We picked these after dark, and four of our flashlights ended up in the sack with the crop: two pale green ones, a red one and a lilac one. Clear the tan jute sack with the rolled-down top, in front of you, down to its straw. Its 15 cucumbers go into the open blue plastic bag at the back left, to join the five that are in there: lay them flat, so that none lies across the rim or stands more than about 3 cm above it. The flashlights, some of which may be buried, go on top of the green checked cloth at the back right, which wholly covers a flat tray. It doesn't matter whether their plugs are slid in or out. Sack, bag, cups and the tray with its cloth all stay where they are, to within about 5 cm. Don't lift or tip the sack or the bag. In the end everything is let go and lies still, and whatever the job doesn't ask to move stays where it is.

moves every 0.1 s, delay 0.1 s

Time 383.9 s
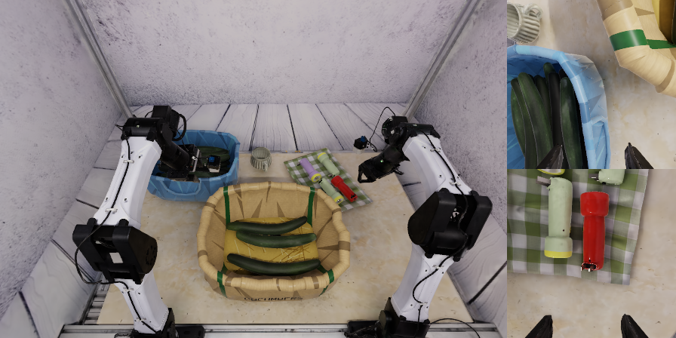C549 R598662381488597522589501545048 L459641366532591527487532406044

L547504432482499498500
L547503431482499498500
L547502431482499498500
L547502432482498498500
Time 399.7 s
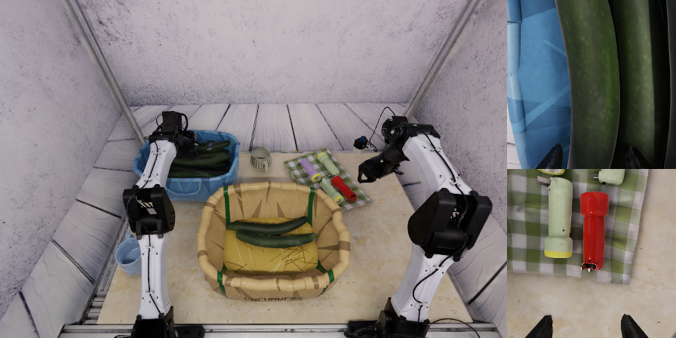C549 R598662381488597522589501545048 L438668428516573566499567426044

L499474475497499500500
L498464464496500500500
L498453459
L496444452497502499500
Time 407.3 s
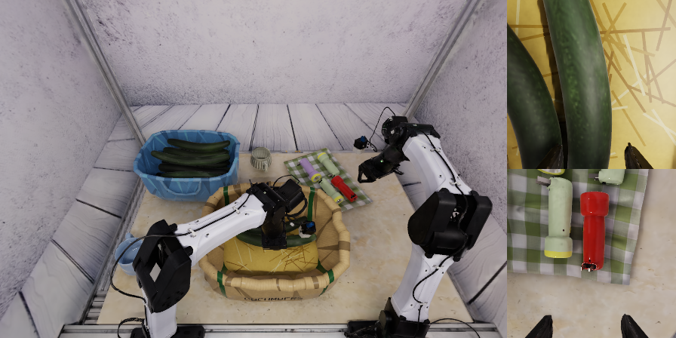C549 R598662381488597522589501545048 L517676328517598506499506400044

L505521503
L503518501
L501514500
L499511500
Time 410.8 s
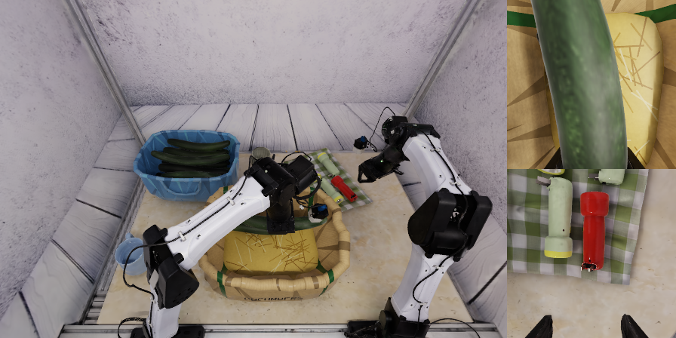C549 R598662381488597522589501545048 L520651328517598511499512401035

L498475504506499497500
L500477506507499496500
L503476508508499494500
L505475509509499493500
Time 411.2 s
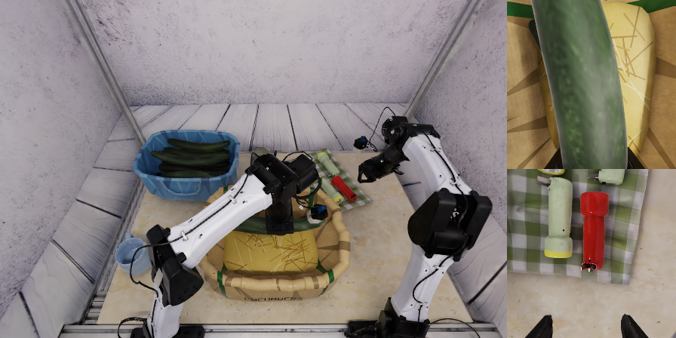C549 R598662381488597522589501545048 L518650327512599509498509400035

L505475509509500492500
L505477508508500493500
L503482506506500494500
L502485504505500495500
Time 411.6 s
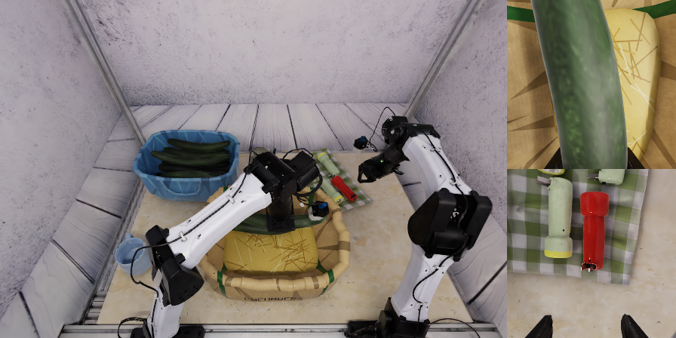C549 R598662381488597522589501545048 L519647328515598513499513401035

L501488502504500496500
L499490501503500497500
L499492500
L499496499
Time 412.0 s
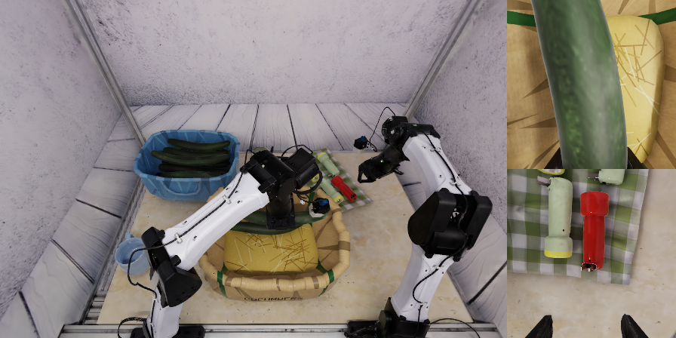C549 R598662381488597522589501545048 L519644329518597516500516401035

hold
L501503501
L501504501
L501504500
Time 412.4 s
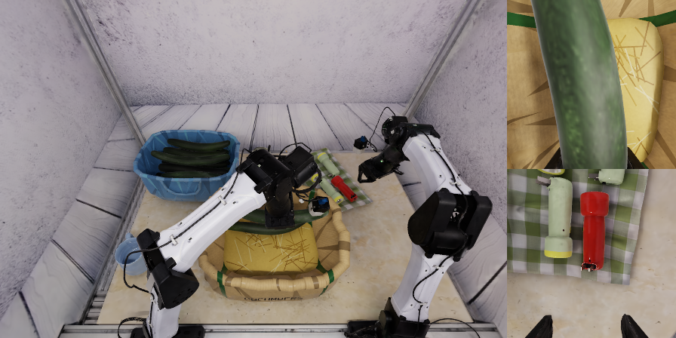C549 R598662381488597522589501545048 L519643329519597517500517402035

L501504500
L501504500
L501504500
L500504500
L500504500
L494504507500500501500
L488504515502500501500
L477502528505501501500
L466498540509501500500
L455492552513501498500
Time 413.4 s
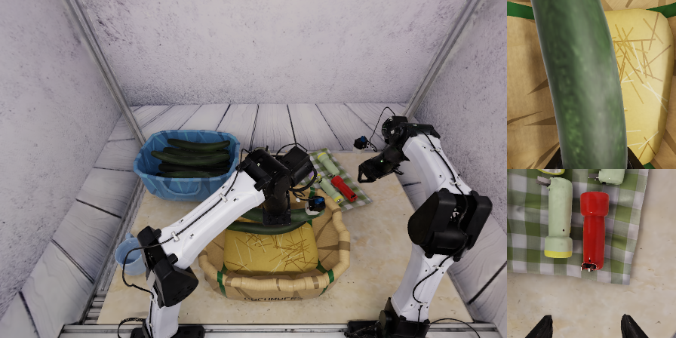C549 R598662381488597522589501545048 L516646333517597517500517402035

L450486558516502497500
L450484561518503497500
L452485563519505497500
L454488563519506498500
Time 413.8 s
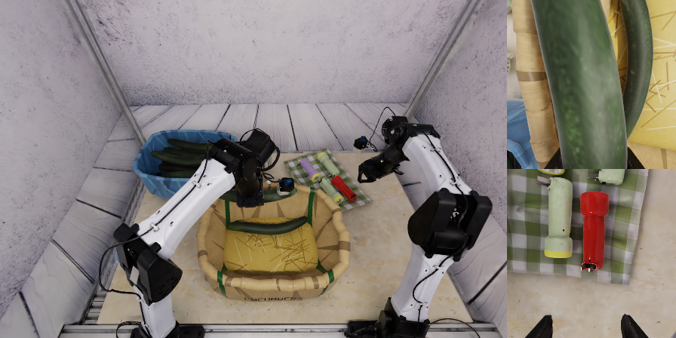C549 R598662381488597522589501545048 L498646351517595528503528404035

L456489564519507498500
L457489565520507497500
L459488566521507496500
L461491568520507496500
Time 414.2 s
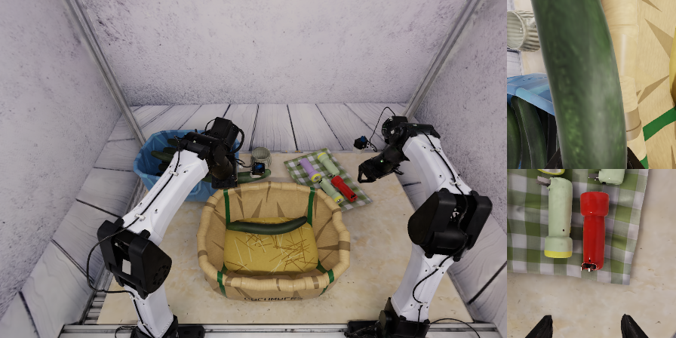C549 R598662381488597522589501545048 L479647369515590540502541409035

L462492570520508496500
L463497574519508497500
L464500577519508497500
L464495579521508496500
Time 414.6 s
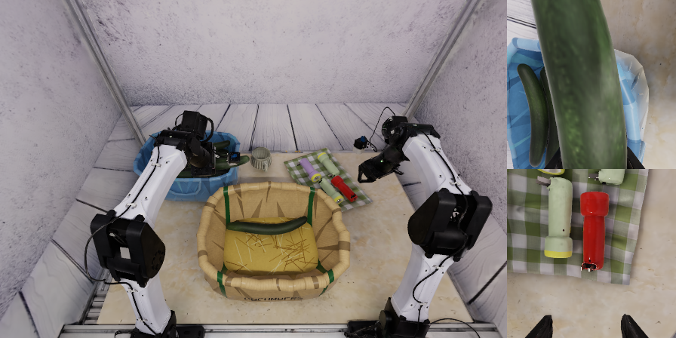C549 R598662381488597522589501545048 L462649386516585550501550414035

L463488579523508496500
L464483578524508496500
L466482576525508496500
L472491567520508496500
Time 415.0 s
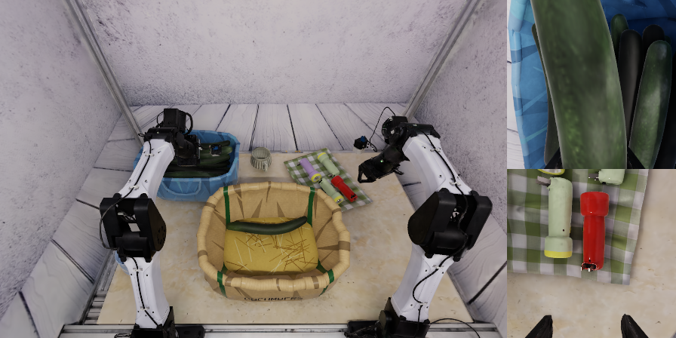C549 R598662381488597522589501545048 L446655405516580558501558419035

L478501559514508496500
L489509546508507496500
L496515533504507496500
L503515517501507496500
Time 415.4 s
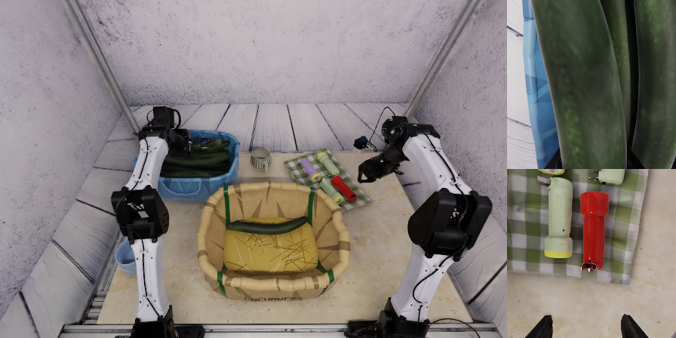C549 R598662381488597522589501545048 L435662421517576563500564423035

L506512511501506496500
L508505509502506495500
L508499511504505495500
L508500511504505495500
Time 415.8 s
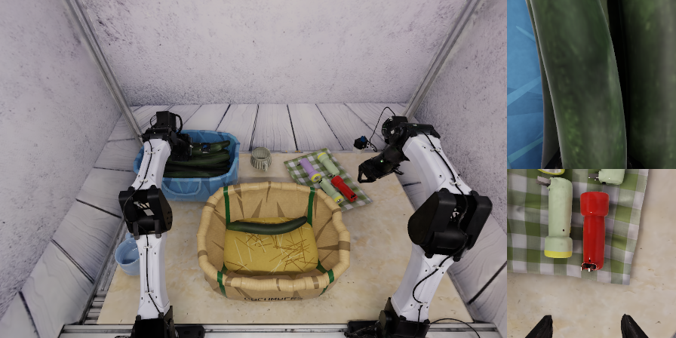C549 R598662381488597522589501545048 L435669422518579558499559419035

L507502510504504496500
L507502508503504496500
L507501508503504496500
L506501508503504496500
L506501508503504496500
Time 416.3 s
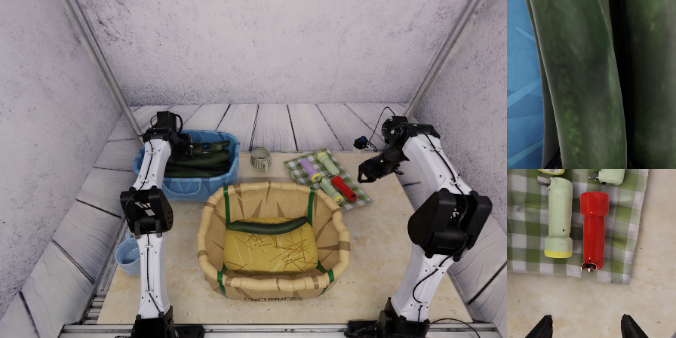C549 R598662381488597522589501545048 L435670423518579558499559420035

L507501508503504496500
L507501508503504496500
L506500507503503496500
L506500506503503496500
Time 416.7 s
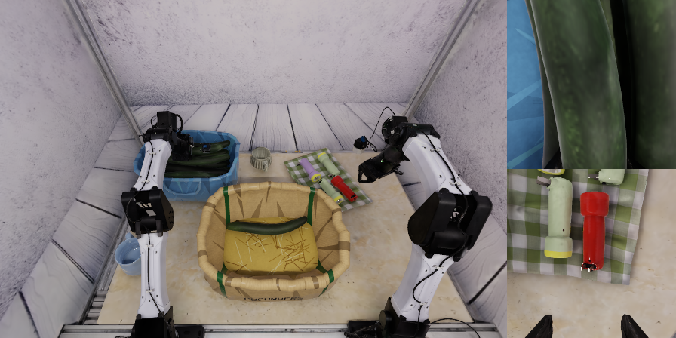C549 R598662381488597522589501545048 L435670424519579558498559420035

L506500506503503497500
L505501506503503497500
L503501506503502499500
L503501506
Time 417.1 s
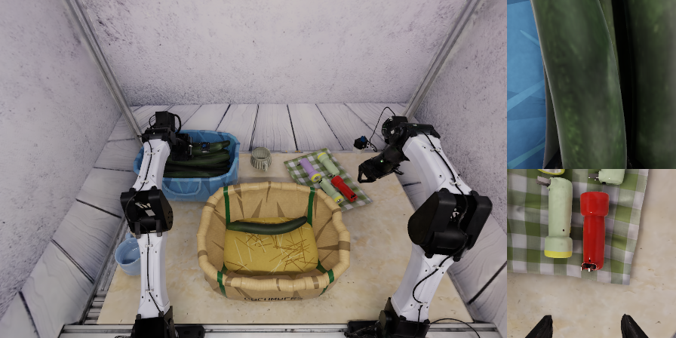C549 R598662381488597522589501545048 L435670424522578558499560420035

L503502506
L502502503
L501502500
L501502500
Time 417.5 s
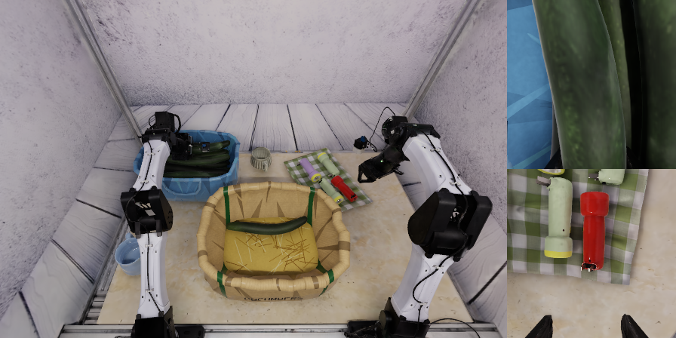C549 R598662381488597522589501545048 L436669425524576560499562422035

L501502499
L501502499
L501502500
L501502499
L501502499
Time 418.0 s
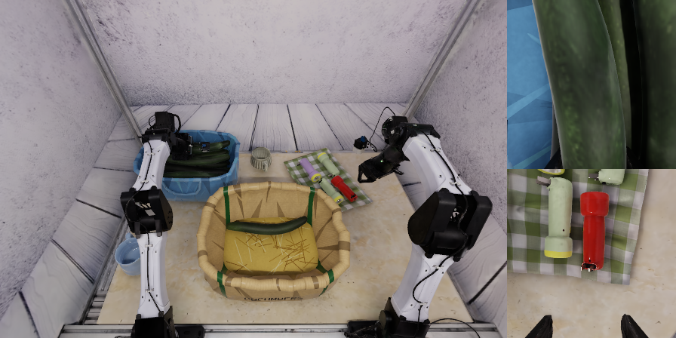C549 R598662381488597522589501545048 L436669425524576560499562422035

L501502500
L501502499
L501502499
L501502499499499501514
L500502499499499501510
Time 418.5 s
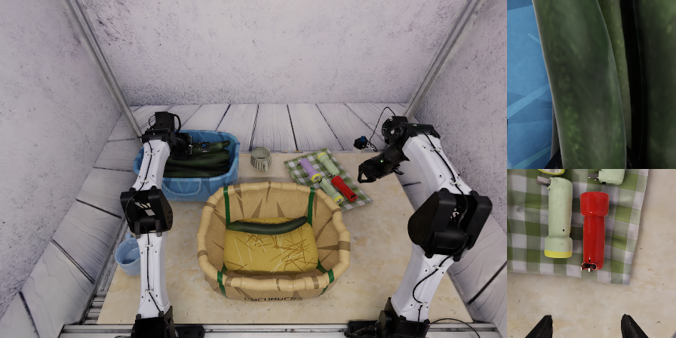C549 R598662381488597522589501545048 L436669425524576560498563422037

L500503498499499501505
L500506495497499501500
L500506496497499501500
L500505496497499501500
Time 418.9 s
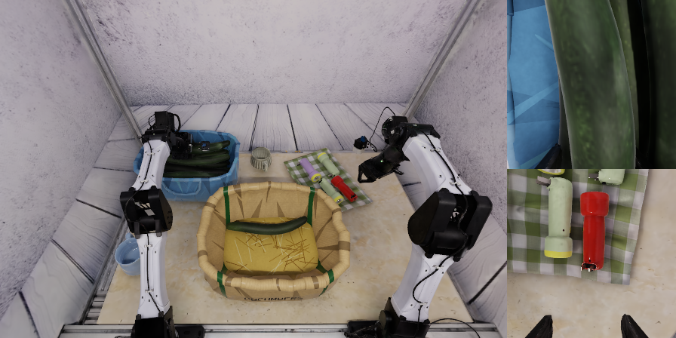C549 R598662381488597522589501545048 L436669426524575562498564423045

L500505496497499501500
L500499492497499501500
L500492489497499501500
L500481480497498501500
L499470471496498501500
L499457455494499501500
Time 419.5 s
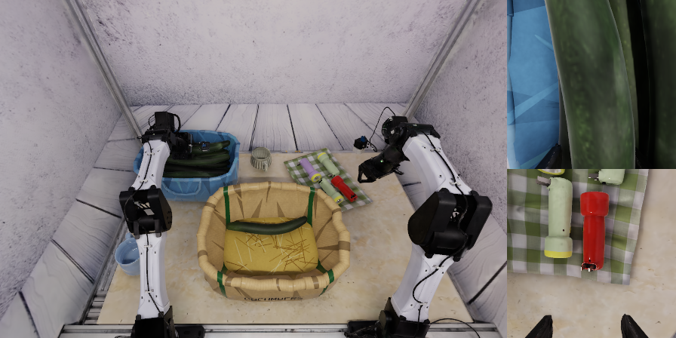C549 R598662381488597522589501545048 L436668426524575562498564424045

L499445441492499501500
L498439426488500502500
L496446414482500503500
L495473410475499503500
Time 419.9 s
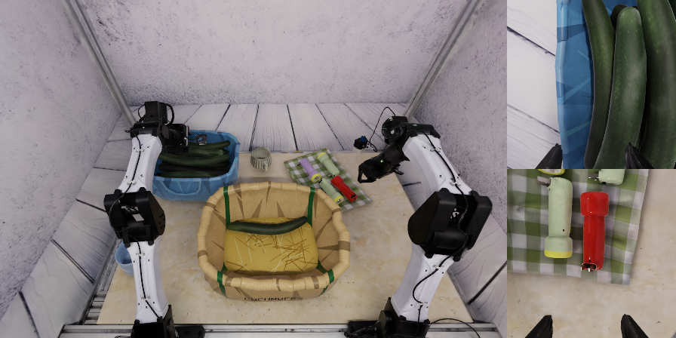C549 R598662381488597522589501545048 L438647417526570567495570429044

L493496412470499503500
L492511422469498503500
L492514430471497503500
L491515442475496503500
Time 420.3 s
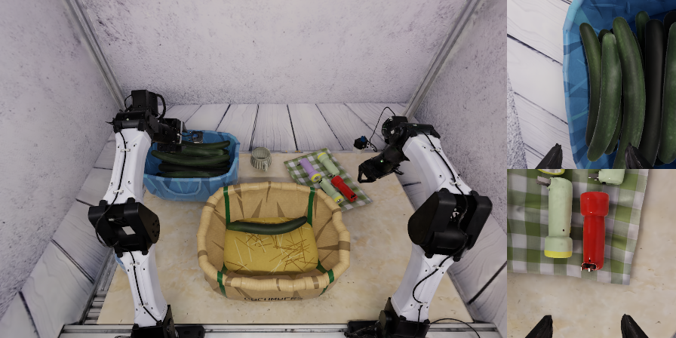C549 R598662381488597522589501545048 L440636403528574561491565425044

L490514450478496503500
L489513457480496503500
L489514460481495503500
L488515462482495503500
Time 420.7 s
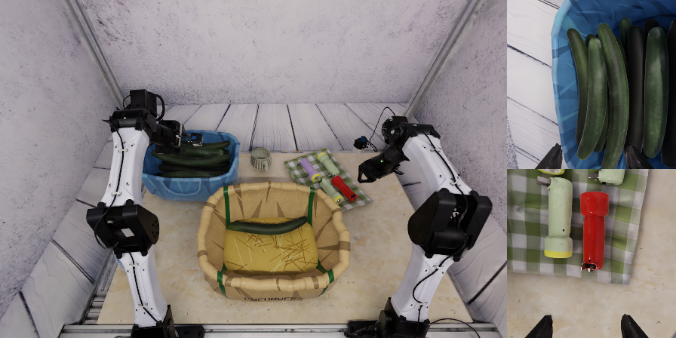C549 R598662381488597522589501545048 L440635399528577558490562422044

L488520463481495502500
L489520464481495502500
L492518467483496502500
L497516471485497501500
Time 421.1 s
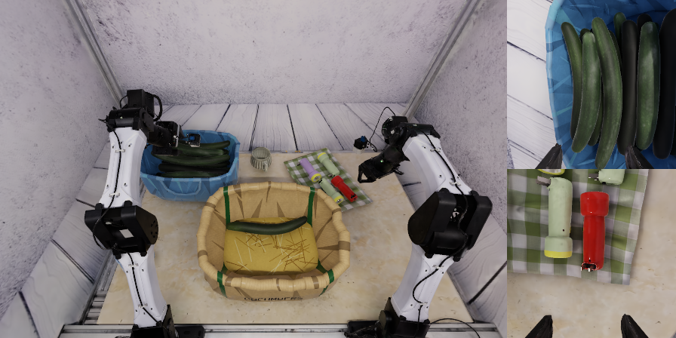C549 R598662381488597522589501545048 L437636396525579555491559420044

L501514475487499500500
L502511480489499499500
L503510484491500498500
L503507489493500498500
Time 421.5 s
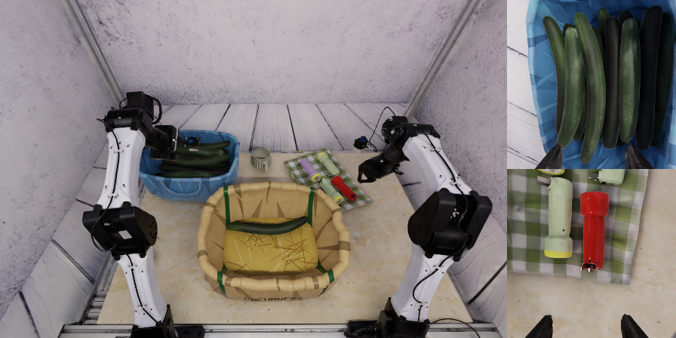C549 R598662381488597522589501545048 L437638392523584550492552415044

L503505493496500499500
L502502497
hold
hold
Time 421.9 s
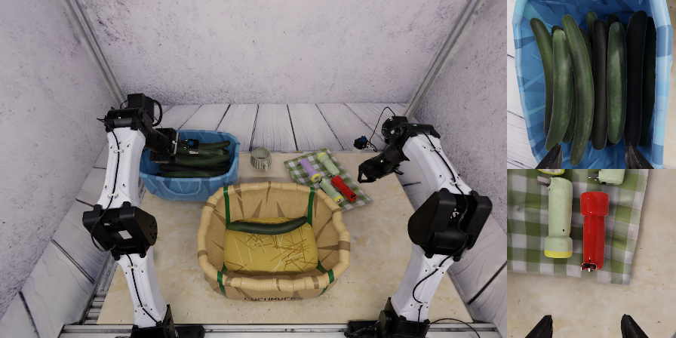C549 R598662381488597522589501545048 L437639389523586546493548413044

hold
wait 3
L508500496499500499500
L515501491498500499500
L530501480495499499500
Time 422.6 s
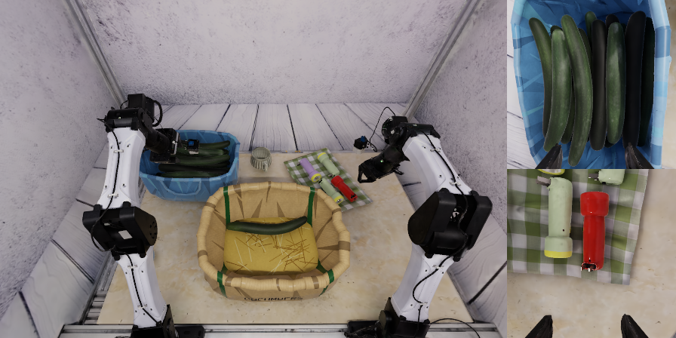C549 R598662381488597522589501545048 L437640388524586545493547412044

L541498472494499500500
L552496464493499500500
L557497459492497500500
L558500455490496500500
